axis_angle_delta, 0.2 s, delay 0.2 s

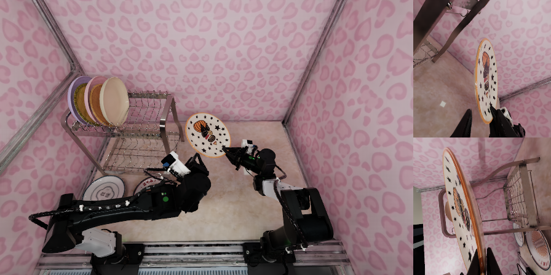R 356 -138 232, 54 84 1, -12 9 -99, 6. L 257 -14 319, 98 -5 -17, 9 -65 76, 30. Camera -122 -60 890, 64 0 -77, -1 -100 -1

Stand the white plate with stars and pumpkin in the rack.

right position: -0.9 0.0 3.2; rotation: 0.08 -1.00 0.03 8.7; gripper: 0.0
left position: -0.5 -1.6 -0.4; rotation: -0.86 -0.05 -0.51 5.5; gripper: 3.0
